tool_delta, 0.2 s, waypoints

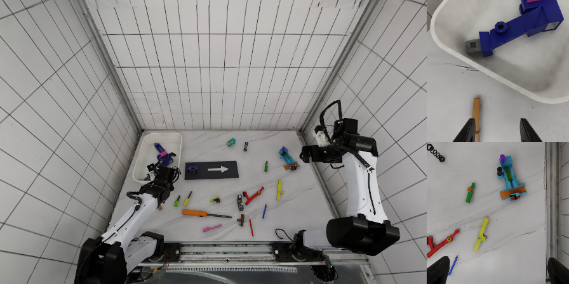R 427 604 432, -1 88 47, 100 1 0, 93. L -260 779 383, -35 77 53, 85 2 53, 38. Camera 893, 0 76 65, 100 0 0

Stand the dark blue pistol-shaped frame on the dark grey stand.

R500500500 L531515501500497497501
